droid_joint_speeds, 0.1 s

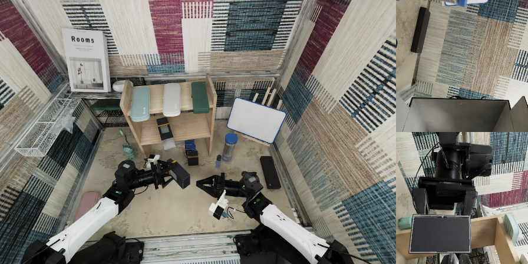R joints 33 50 23 32 -49 -80, 173 -51 279, 16 99 6, 12 -8 99, 6. L joints -24 63 35 19 47 -93, 250 53 254, 29 -95 -12, 23 -5 97, 61. Camera -83 -31 900, 64 -4 -77, -6 -100 0

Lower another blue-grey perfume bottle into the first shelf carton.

[-0.22, -0.18, -0.14, 0.06, -0.05, 0.03, 0.94, -0.03, -0.01, -0.01, 0.00, -0.03, -0.01, 0.37]
